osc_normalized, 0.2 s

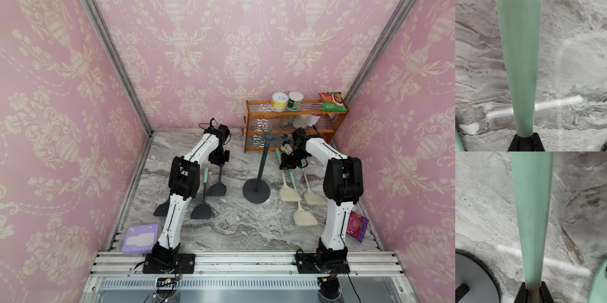R 425 -214 57, 8 34 -94, 7 -94 -33, 11. L 448 104 53, 5 -10 -99, -11 -99 10, 11. Camera -125 67 877, 63 0 -78, 0 -100 -1

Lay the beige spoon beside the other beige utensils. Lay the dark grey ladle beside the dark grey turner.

[0.006, 0.011, -0.047, -0.028, 0.038, -0.022, 1.00, 0.008, -0.001, -0.046, 0.042, 0.030, 0.040, 1.00]
